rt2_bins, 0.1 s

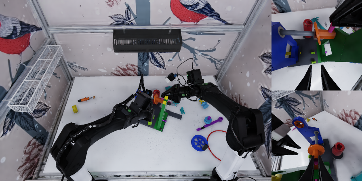R 408 -85 208, 21 85 -48, 88 -38 -27, 11. L 333 -3 162, 54 -43 -72, -46 -87 18, 22. Camera -126 71 876, 65 0 -76, -1 -100 0

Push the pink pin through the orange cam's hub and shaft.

0 127 128 128 125 121 128 236 128 128 128 128 128 128 193
